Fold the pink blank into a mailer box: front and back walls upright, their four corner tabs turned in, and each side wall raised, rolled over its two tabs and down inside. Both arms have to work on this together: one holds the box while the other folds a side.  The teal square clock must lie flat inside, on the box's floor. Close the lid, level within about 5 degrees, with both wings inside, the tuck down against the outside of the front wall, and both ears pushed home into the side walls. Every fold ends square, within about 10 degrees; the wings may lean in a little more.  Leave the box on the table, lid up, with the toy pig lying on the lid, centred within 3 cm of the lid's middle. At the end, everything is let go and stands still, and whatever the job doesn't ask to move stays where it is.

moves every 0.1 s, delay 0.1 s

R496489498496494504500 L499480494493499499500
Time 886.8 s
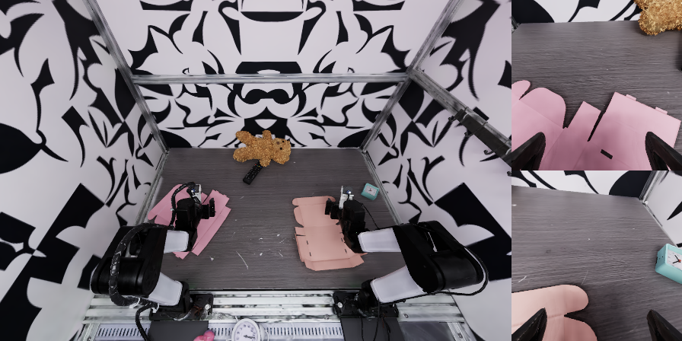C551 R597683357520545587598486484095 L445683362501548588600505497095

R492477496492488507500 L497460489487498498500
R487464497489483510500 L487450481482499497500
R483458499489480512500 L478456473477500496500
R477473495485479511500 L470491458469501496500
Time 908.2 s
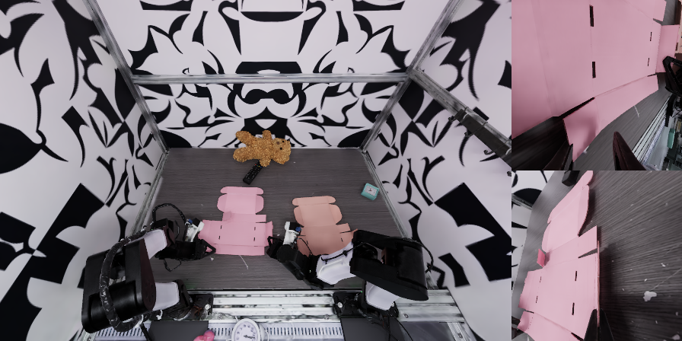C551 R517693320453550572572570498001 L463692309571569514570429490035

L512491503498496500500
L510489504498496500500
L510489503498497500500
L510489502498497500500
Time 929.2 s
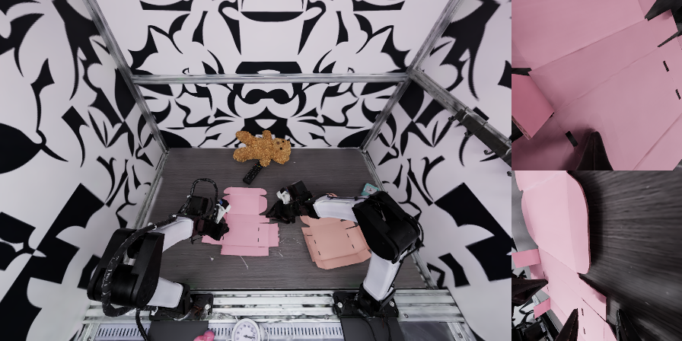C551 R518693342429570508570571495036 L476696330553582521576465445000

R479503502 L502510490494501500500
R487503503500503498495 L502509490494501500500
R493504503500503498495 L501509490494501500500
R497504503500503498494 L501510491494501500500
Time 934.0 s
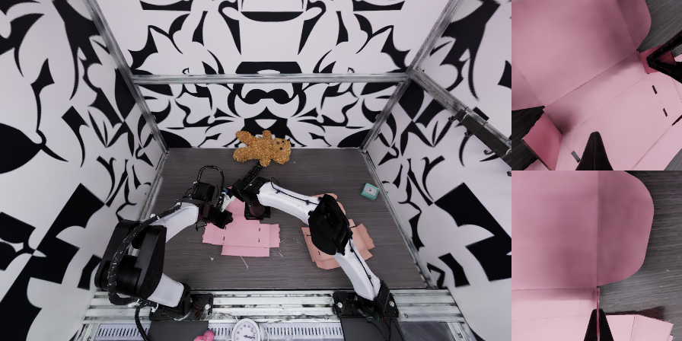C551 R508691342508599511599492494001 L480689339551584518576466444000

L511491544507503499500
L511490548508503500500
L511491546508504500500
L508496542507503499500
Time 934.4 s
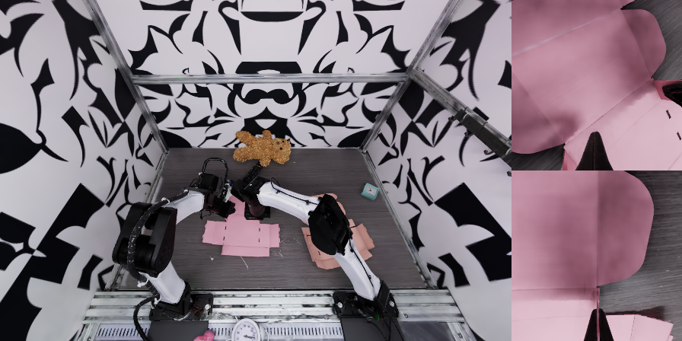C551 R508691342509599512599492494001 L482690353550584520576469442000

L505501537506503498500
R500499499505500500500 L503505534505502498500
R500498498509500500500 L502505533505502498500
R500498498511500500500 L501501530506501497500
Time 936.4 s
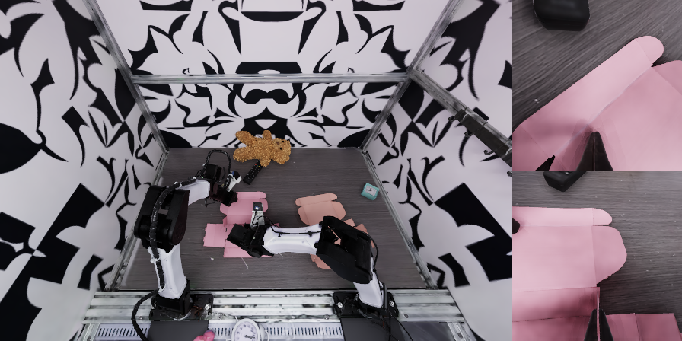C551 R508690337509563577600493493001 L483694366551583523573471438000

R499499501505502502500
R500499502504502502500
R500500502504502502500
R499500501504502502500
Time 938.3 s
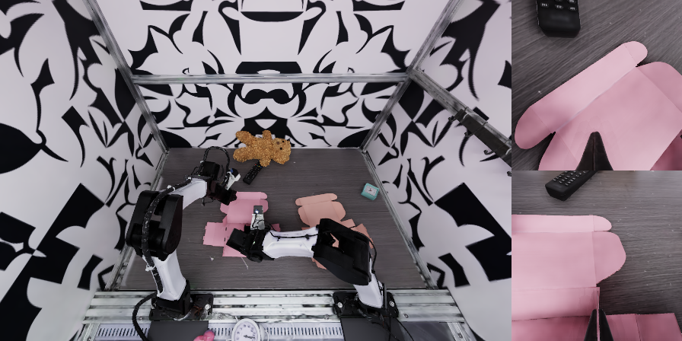C551 R508690336510558581599495491001 L482683362552582525573473438000

L492493462493499499500
L491500459492498499500
L492501459493498498500
L493495458495498498500
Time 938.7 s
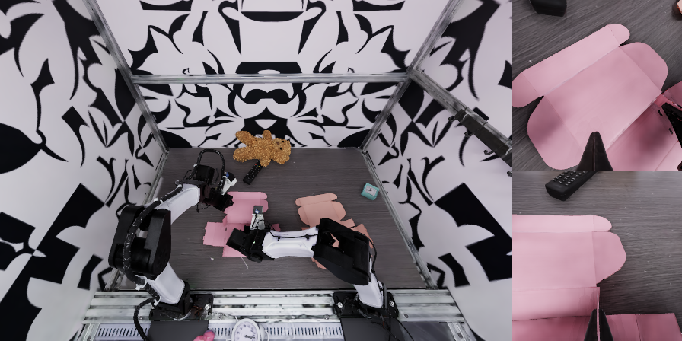C551 R508690336510558581599495491001 L479682352551583521574470440000

L494493463496498497500
L493495463495498498500
L496497474496499498500
L497499477496499498500
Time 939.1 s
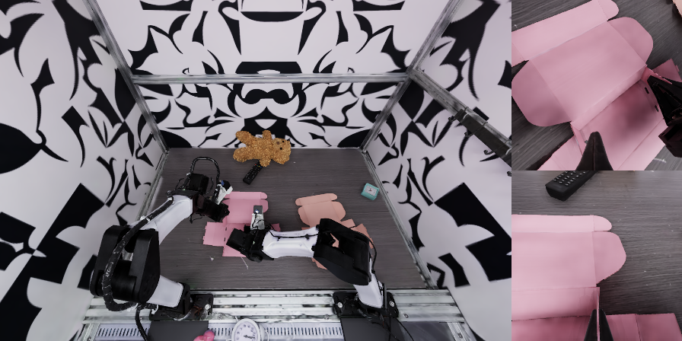C551 R508689336510558581599495491001 L476679340552583520575467442000

L498501479496499498500
L497501478495499498500
L498499480496499498500
L498499483497499498500
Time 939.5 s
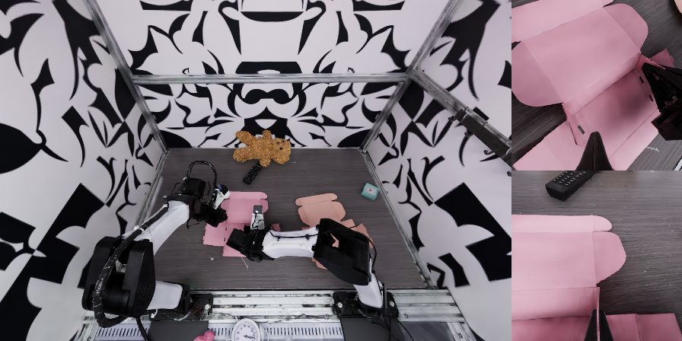C551 R508689336510558581599495491001 L475679335552583519575465444000

L499500483497500499500
L499500485497500499500
L499501486497500499500
L499501485497500499500
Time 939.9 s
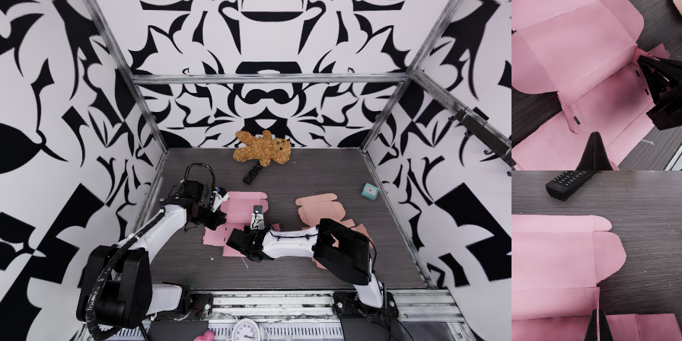C551 R508689336510558581599495491001 L475678332552583518575465444000

L500501488497500499500
L501501491
L501502493
L501502494
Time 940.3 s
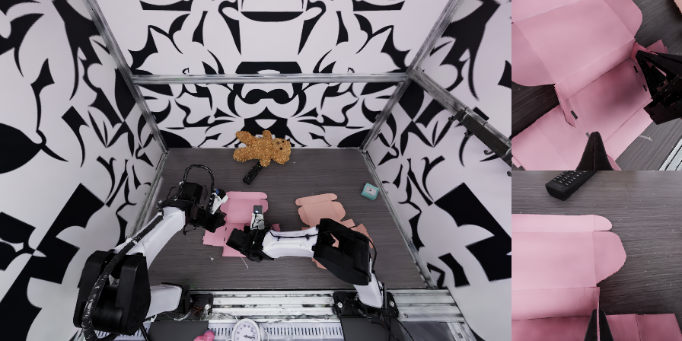C551 R508689336510558581599495491001 L474678330552583518575464445000

L501502494
L501502494
L501501495
L501500497
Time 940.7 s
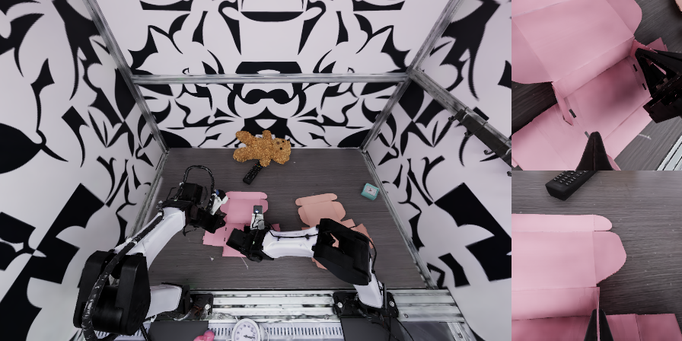C551 R508689336510558581599495491001 L474678329553583516575463445000

hold
hold
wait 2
L508513499500499500507
L517525498500498500500
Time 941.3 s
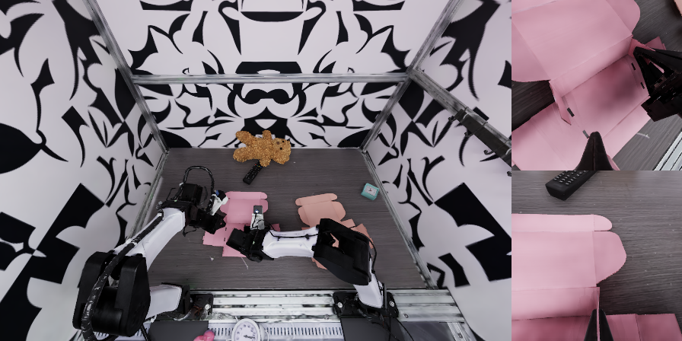C551 R508689336510558581599495491001 L474679328553583516575462446000

L517524500
L516524507503497500500
L513524514504496501500
L508520513504496502500
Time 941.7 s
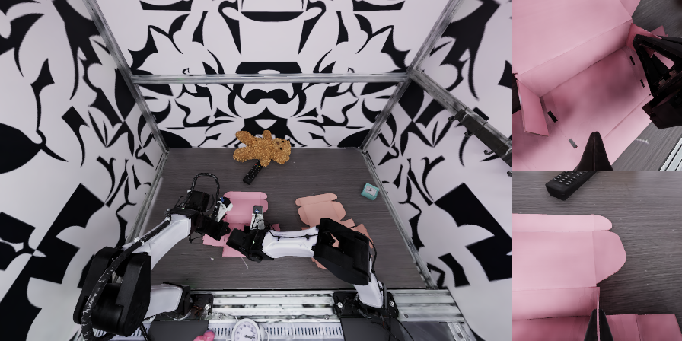C551 R508689336510558581599495491001 L479686325555583514575460447000

L507519512504497502500
L505517514505497502500
L504516512504498502500
L502514509503499502500
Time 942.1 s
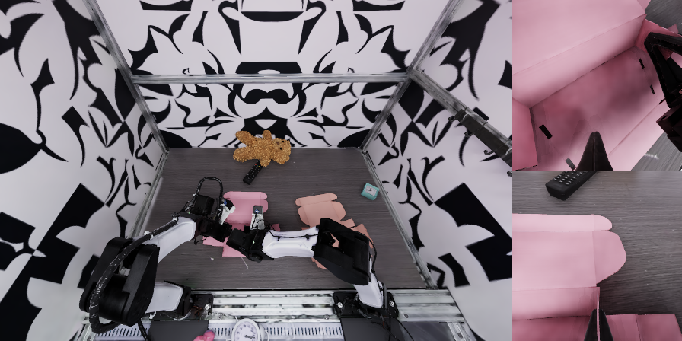C551 R508689336510558581599495491001 L481691325554583515575460448000

L500511509504499502500
L499511507504499502500
L499513505503499502500
R500500500500500500511 L498514504502499502500
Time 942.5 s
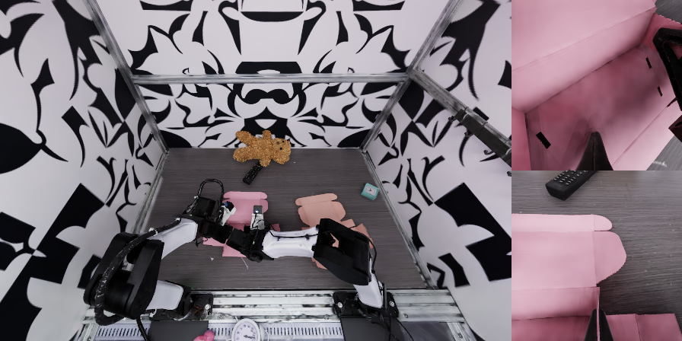C551 R508689336510558581599495491001 L481695325554582516575460448000

R500500500500500500511 L498513505502499502500
R500500500500499500508 L499510506503499502500
R500500500500500500511 L499510504502499503500
R500500500500500501511 L498510503501499503500
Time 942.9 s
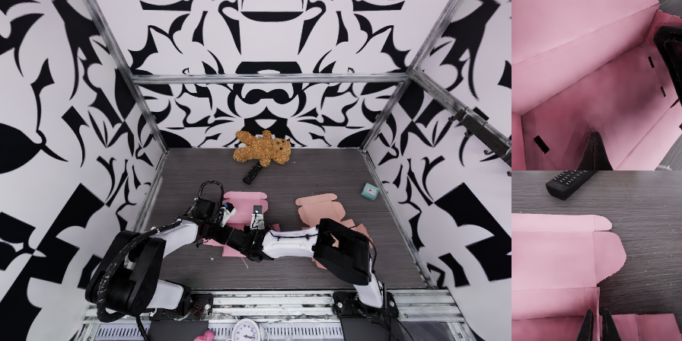C551 R508689336510558581599495491013 L482695326555582517575460447000

R500500500500500501506 L497510503500499504500
L497510503500499504500
L497510503500499504500
L496510503500499504500
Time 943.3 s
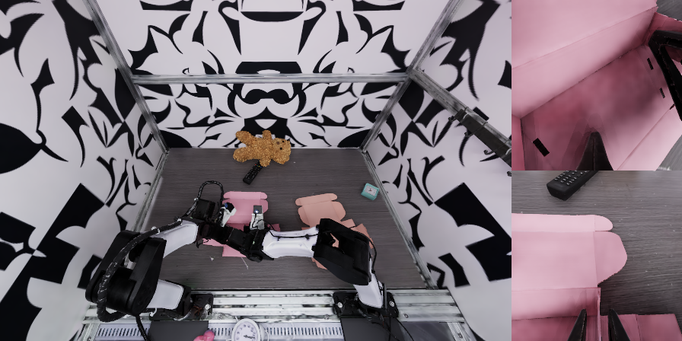C551 R508689336510558581600495491021 L482695326556581517575460447000

R501500499492500501500 L495510502500499504500
R502500499485500501500 L495510502500499505500
R501499499478500502500 L495510501500499505500
R501495500475501503500 L495510501500499505500
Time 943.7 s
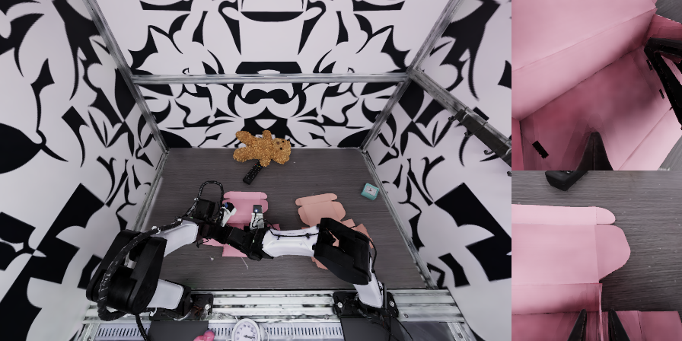C551 R508691336509564576600495493021 L482695326556581517574459447000

R502495497473501502500 L495510501500499505500
R504497493472501502500 L495509501499499505500
R505499490471500501500 L495509501499499505500
R506501489471500500500 L495509501499499505500
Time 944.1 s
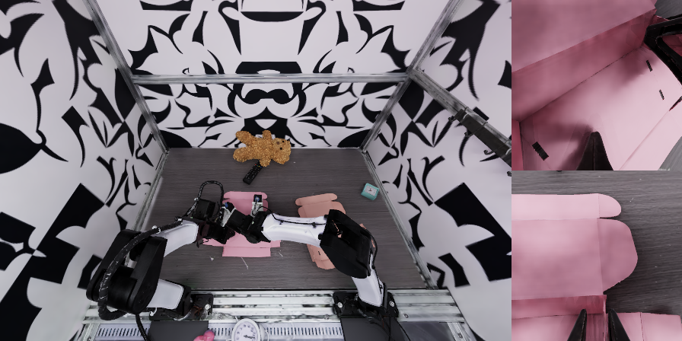C551 R507688338507582556600498491021 L483695326557580518574459447000

R506504488470499500500 L495509501499499505500
R507507487469499499500 L495509501499499505500
R508510485468498498500 L495509501499499505500
R508510484468498498500 L495509500499499505500
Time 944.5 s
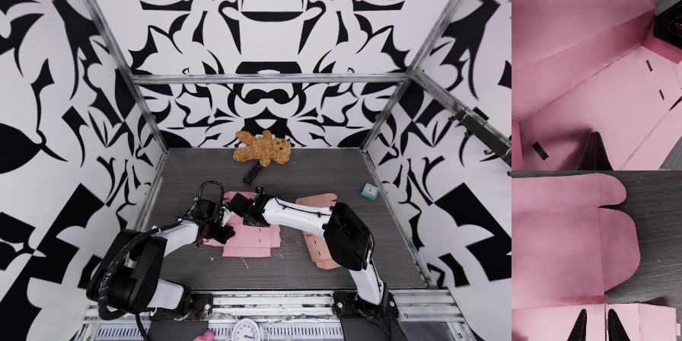C551 R506687339504593537599500490021 L483695326557580518574459447000

R508508484476498497500 L495509501499499505500
R508506484483498497500 L495509501499499505500
R507505484489498496495 L495509501499499505500
R505504489493498497495 L495509501499499505500
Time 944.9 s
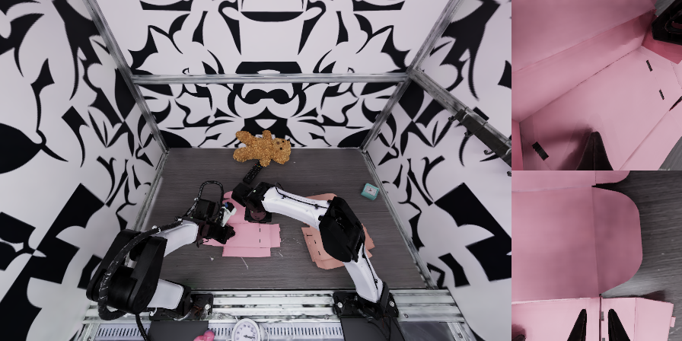C551 R508688337504598518599498490020 L483695326557580518574459447000

R503503492495499498495 L495509501499499505500
R503504494496499498500 L495509501499499505500
R502503496497499498500 L495509501499499505500
R501502497 L495509501499499505500
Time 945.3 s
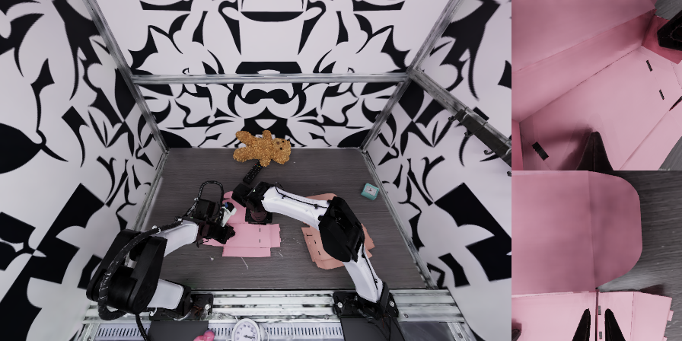C551 R508688336504599514599497490015 L483695326557580518574459447000

R501501499 L495509501499499505500
L495509501499499505500
R500499500500500500495 L495509501499499505500
R500499500500500500495 L495509501499499505500
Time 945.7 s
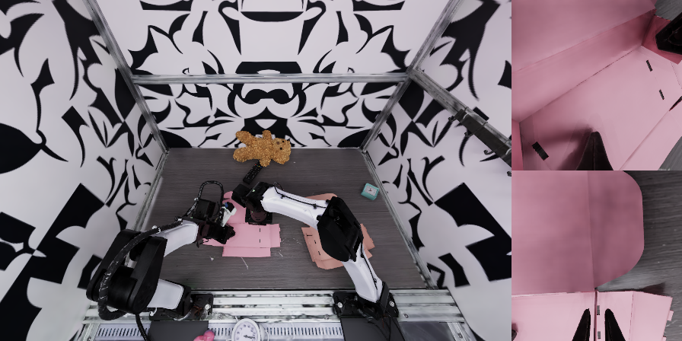C551 R509688336505599513600496491013 L483695326557580518574459447000

R500499501 L495509501499499505500
L495509501499499505500
L495509501499499505500
L495509501499499505500
R500501500500500500495 L495509501499499505500
R500500500500500500495 L495509501499499505500
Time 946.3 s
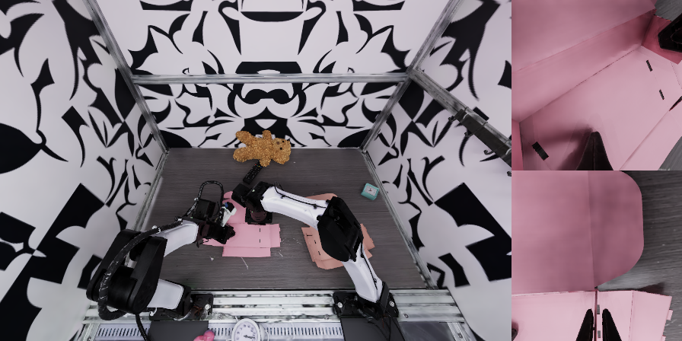C551 R508688336505599513600496491007 L483695326557580518574459447000

R500500500500500500495 L495509501499499505500
L495509501499499505500
L495509500499499505500
L495509500499499505500
R500500500500500500507 L495509500499499505500
L495509500499499505500
L495509500499499505500
L495509500499499505500
L495509501499499505500
L495509500499499505500
L495509500499499505500
L495509500499499505500
L495509501499499505500
L495509501499499505500
L495509501499499505500
L495509501499499505500
L495509500499499505500
L495509500499499505500
L495509500499499505500
L495509500499499505500
L495509500499499505500
L495509501499499505500
R500501498506500500500 L495509500499499505500
R500501497511500500500 L495509500499499505500
R502501496516501499500 L495509500499499505500
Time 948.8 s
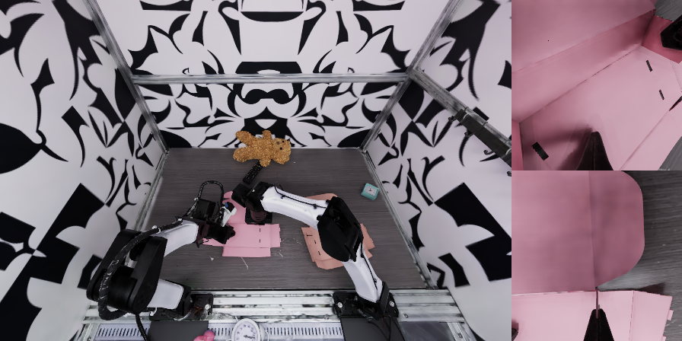C551 R508688336505599515600497491002 L483695326557580518574459447000

R501501495518501499500 L495509500499499505500
R501502496519501499500 L495509500499499505500
R501502496519501499500 L495509500499499505500
R502502495519501499500 L495509500499499505500
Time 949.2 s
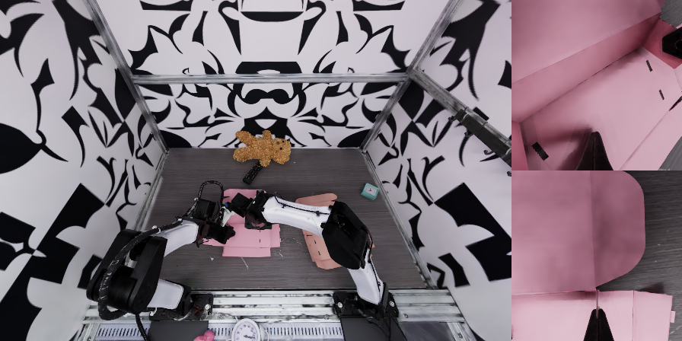C551 R508689334506595531600497492002 L483695326557580518574459447000

R502502495519501499500 L495509500499499505500
R502502496519501500500 L495509500499499505500
R502502496519501500500 L495509500499499505500
R502502496519501500500 L495509500499499505500
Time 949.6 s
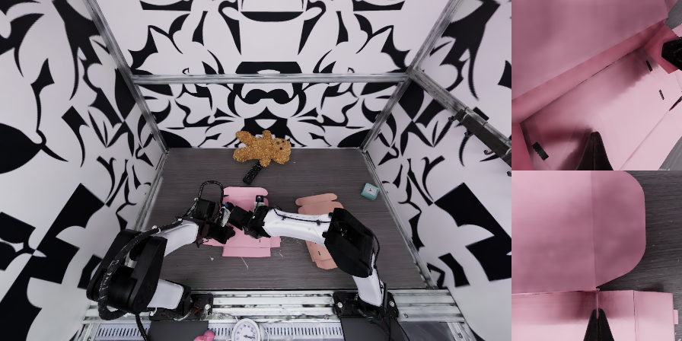C551 R508689333507587548600497491002 L483695326557580518574459447000

R502502496519501500500 L495509500499499505500
R502502496519501500500 L495509500499499505500
R502502496519500500500 L495509500499499505500
R502501497514500500500 L495509500499499505500
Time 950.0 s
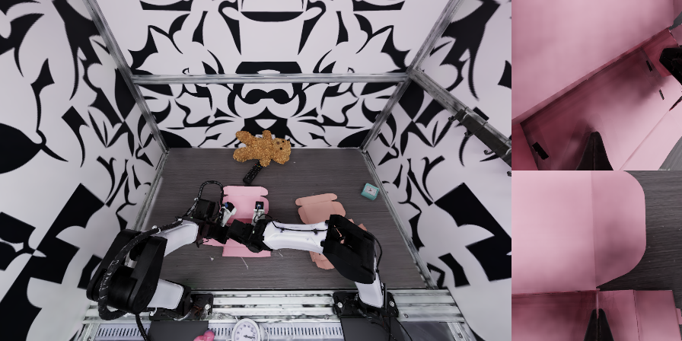C551 R508690331508575565600497491002 L483695326557580518574459447000

R502500498509500501500 L495509500499499505500
R502500499504500501500 L495509500499499505500
R502500499503500501500 L495509500499499505500
R502499499 L495509501499499505500
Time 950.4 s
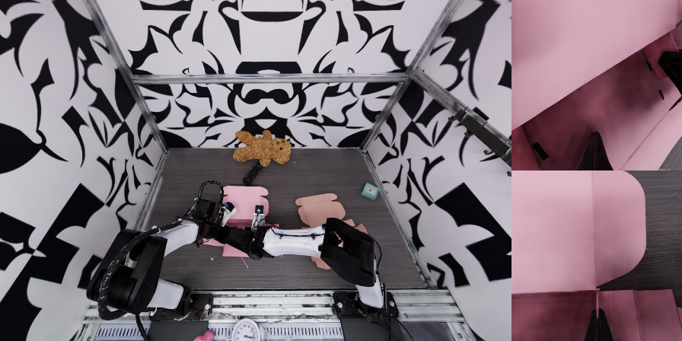C551 R508691331508572569600498491002 L483695326557580518574459447000

R502499499 L495509500499499505500
R502499499 L495509500499499505500
R502499500 L495509500499499505500
R502499500 L495509500499499505500
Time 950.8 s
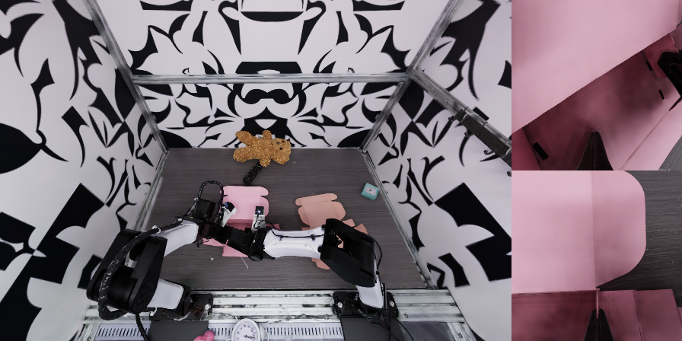C551 R508691331508570571600499491002 L483695326557580518574459447000

R502499500 L495509500499499505500
R502499500 L495509500499499505500
R502499500 L495509500499499505500
L495509500499499505500
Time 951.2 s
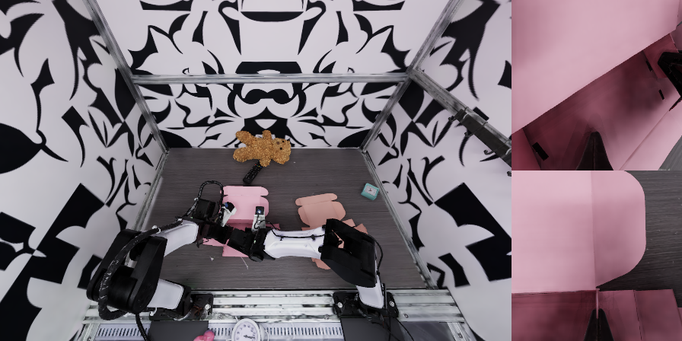C551 R508691331507570571600499491002 L483695326557580518574459447000

L495509500499499505500
L495509500499499505500
R500499499499503499500 L495509500499499505500
R500499499499506499500 L495509500499499505500
R499499500500506500514 L495509500499499505500
R499499502501505500507 L494509500499498505500
R498501503502503500500 L493509500499498505500
R495500504503502501500 L494509500499498505500
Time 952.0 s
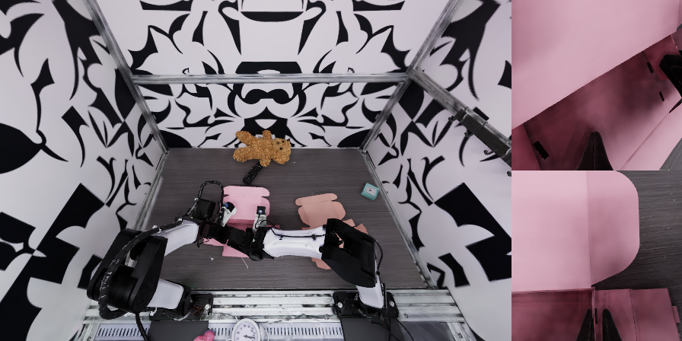C551 R510690330510572569599497488009 L483695326557580518574459446000

R493500505503502501500 L494509500499498505500
R493500505503502501500 L493509500499498505500
R494500505503502501500 L493509500499498505500
R497500503503501500507 L494509500499498505500
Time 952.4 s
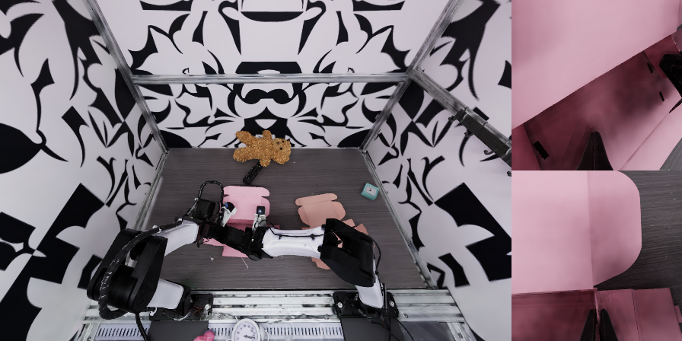C551 R509691330511572569599498487007 L483695326557580518574459446000

R499499502502501500507 L494509500499498505500
R498498502502500500505 L493509500499498505500
R498498501 L493509500499498505500
L494509500499498505500
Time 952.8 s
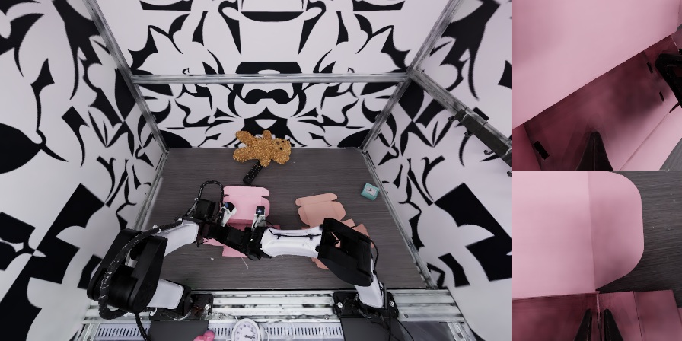C551 R509691331512570570599498485014 L483695326557580518574459446000

L494509500499498505500
R499484487 L493509500499498505500
R498467474 L494509500499498505500
R503466468497494505506 L494509500499498505500
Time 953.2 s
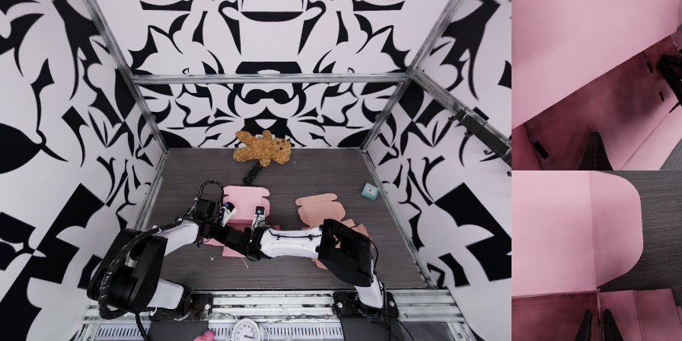C551 R508690329512570570599498486014 L483695326557580518574459446000

R509467469495489511506 L493509500499498505500
R519475473493485515508 L493509500499498505500
R517485474491482517505 L493509500499498505500
R509495474490479518509 L494509500499498505500
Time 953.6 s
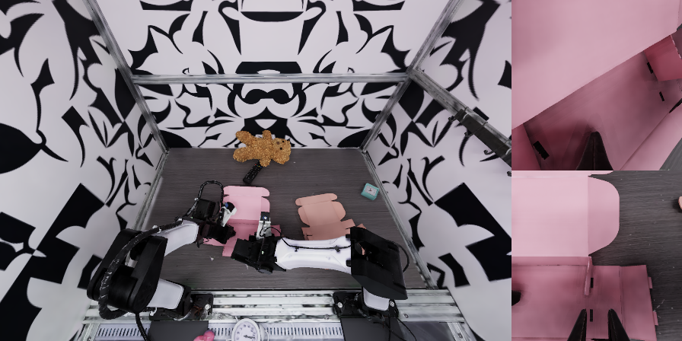C551 R514681318497572569600506497024 L483695326557580518574459446000

R504498473490477519506 L494509500499498505500
R500498477488482523505 L493509500499498505500
R497497480486488526500 L493509500499498505500
R494496482484492528500 L494509500499498505500
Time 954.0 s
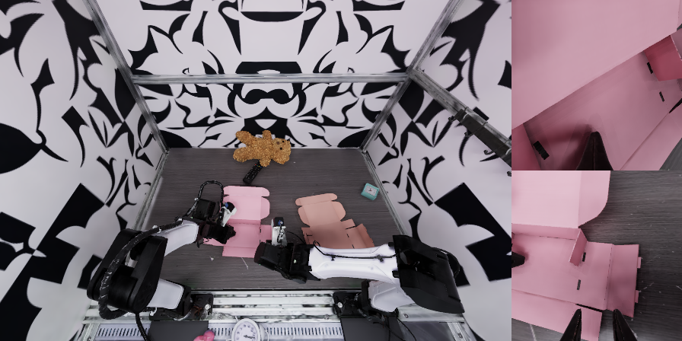C551 R519682312479576561598520509031 L483695326557580518574459446000

R495498481483494528500 L494509500499498505500
R496499480483495528500 L493509500499498505500
R496498480482496530500 L493509500499498505500
R495497481482496531500 L494509500499498505500
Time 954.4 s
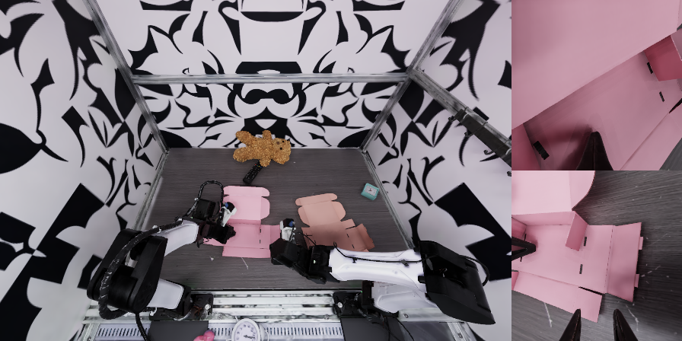C551 R522684308462578549591541507031 L483695326557580518574459446000

R494495482482497531500 L494509500499498505500
R490497485487496526505 L493509500499498505500
R486497488491495521505 L493509500499498505500
R485498491495495517500 L494509500499498505500
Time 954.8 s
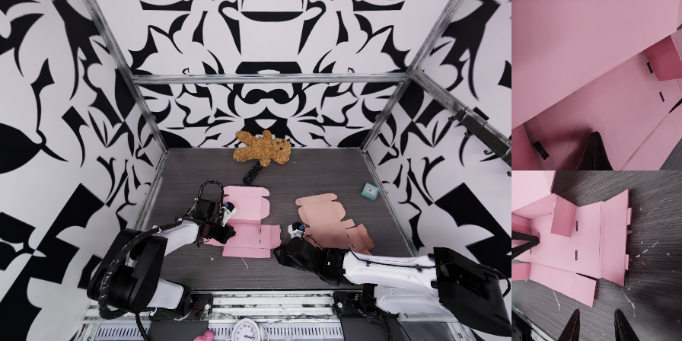C551 R524688304446575538580559497036 L483695326557580518574459446000

R487498494496496514500 L494509500499498505500
R491501494497496511500 L493509500499498505500
R493502495497497510500 L493509500499498505500
R493502495497497510500 L494509500499498505500
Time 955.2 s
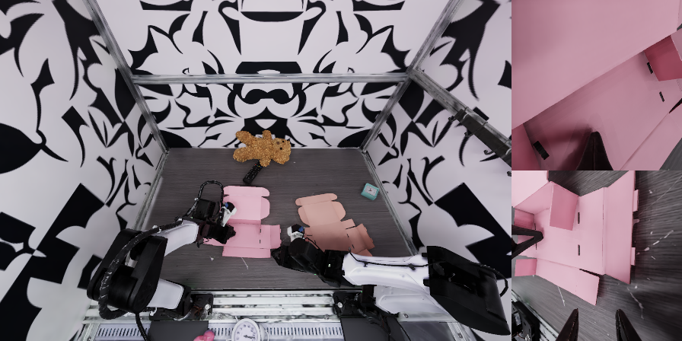C551 R523690303441573536577564496036 L483695326557580518574459446000

R493500495498497509500 L494509500499498505500
R493497496498497508500 L494509500499498505500
R493494496499496508500 L493509500499498505500
R494494496499496507500 L493509500499498505500
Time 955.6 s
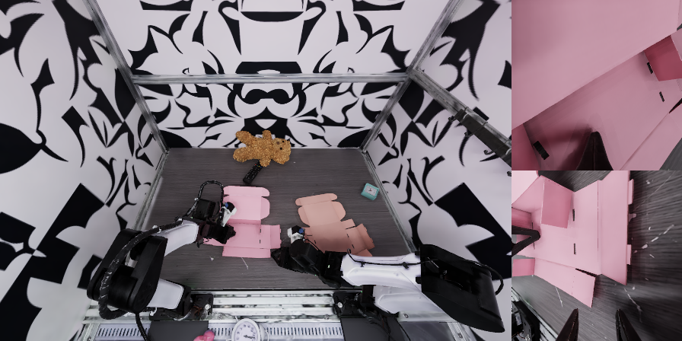C551 R522691302440571535575566494036 L483695326557580518574459446000

R495495496499496506500 L494509500499498505500
R496496496499497506500 L494509500499498505500
R497496497499497505500 L493509500499498505500
R497495498500498504500 L493509500499498505500
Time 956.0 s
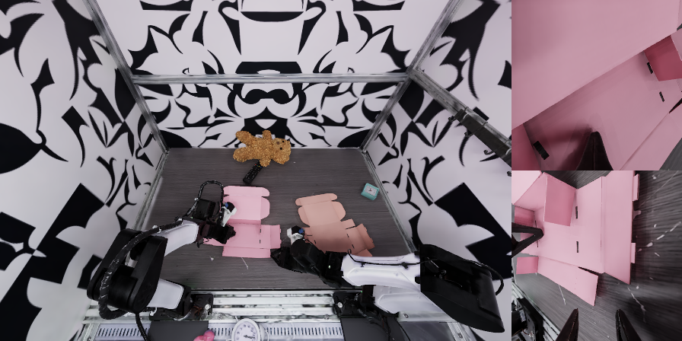C551 R522691302438570534573568495036 L483695326557580518574459446000

R497495500501498503500 L494509500499498505500
R497495500 L494509500499498505500
R499497500 L494509500499498505500
L493509500499498505500
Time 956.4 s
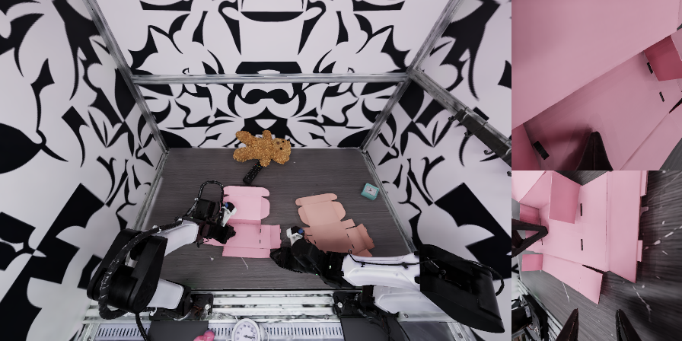C551 R521690302435568533571570495036 L483695326557580518574459446000

L493509500499498505500
L494509500499498505500
L494509500499498505500
R499505499 L493509500499498505500
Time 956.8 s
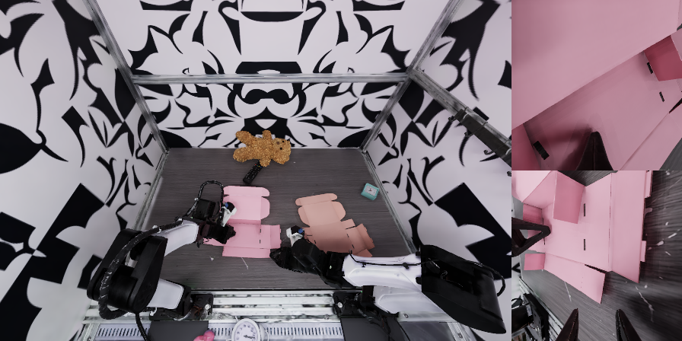C551 R521690302434568533571570496036 L483695326557580518574459446000

R498508499500501499500 L493509500499498505500
R496512498 L494509500499498505500
R496515498 L494509500499498505500
R497512498 L493509500499498505500
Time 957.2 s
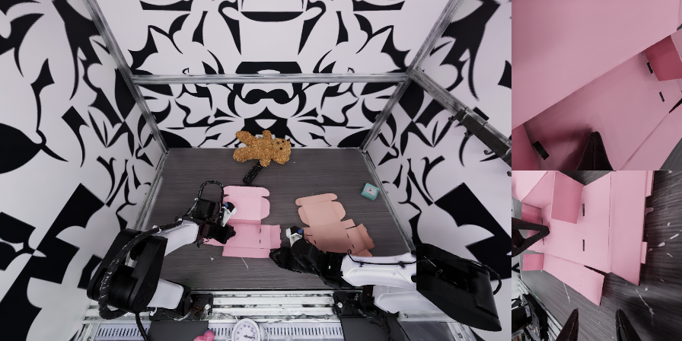C551 R520692301435568533571570497036 L483695326557580518574459446000

R498507499 L493509500499498505500
R491503501499503501500 L494509500499498505500
R485503501 L494509500499498505500
R479504501 L493509500499498505500
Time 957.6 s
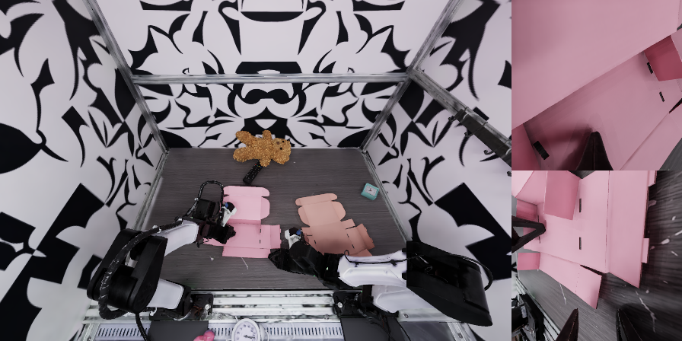C551 R519693301434568533571570497036 L483695326557580518574459446000

R476501503 L493509500499498505500
R476501503499503499500 L493509500499498505500
R477502503499503499500 L494509500499498505500
R478502503499503499500 L494509500499498505500
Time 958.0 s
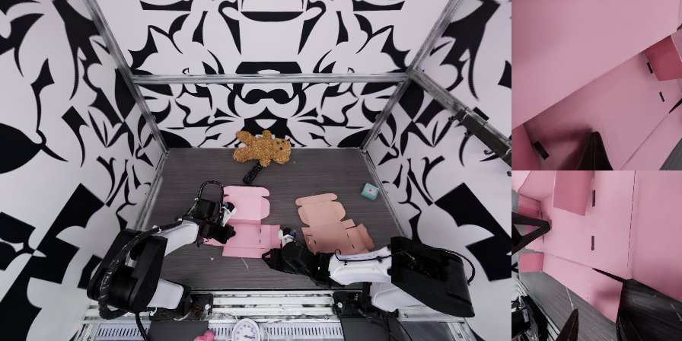C551 R512693301434567533571571498036 L483695326557580518574459446000

R480502503499503499500 L494509500499498505500
R481502503499503499500 L493509500499498505500
R481502503499503499500 L493509500499498505500
R480502503499503499500 L494509500499498505500
